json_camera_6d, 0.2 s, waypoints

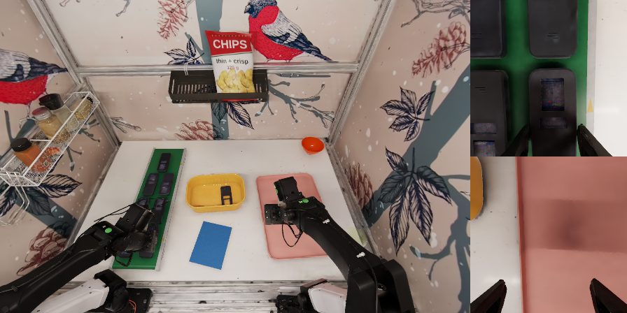R 164 214 813, -3 30 95, 100 -1 4, 82. L -311 304 798, 1 39 92, 100 0 -1, 46. Camera 847, -1 -68 -74
{"right": {"position": [0.164, 0.214, 0.813], "rotation": [-0.024, -0.953, 0.302, 0.999, -0.013, 0.040], "gripper": 0.082}, "left": {"position": [-0.311, 0.304, 0.798], "rotation": [0.007, -0.923, 0.386, 1.000, 0.001, -0.014], "gripper": 0.046}}

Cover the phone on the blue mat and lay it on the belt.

{"right": {"position": [0.164, 0.214, 0.813], "rotation": [-0.024, -0.953, 0.301, 0.999, -0.013, 0.040], "gripper": 0.082}, "left": {"position": [-0.311, 0.304, 0.798], "rotation": [0.007, -0.922, 0.387, 1.000, 0.001, -0.014], "gripper": 0.038}}
